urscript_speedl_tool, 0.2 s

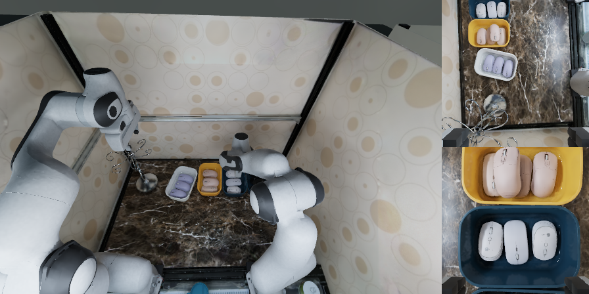R 121 926 639, -1 100 -1, -1 1 100, 78. L -346 530 498, 1 100 0, -1 0 -100, 78. Camera 1128, 2 75 66, 100 -3 0

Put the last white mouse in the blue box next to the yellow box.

speedl(in_tool([0.000, 0.000, 0.000, 0.00, 0.00, 0.00]), a=5) # right
rq_move(0) # right
speedl(in_tool([0.000, 0.000, 0.000, 0.00, 0.00, 0.00]), a=5) # left
rq_move(1) # left
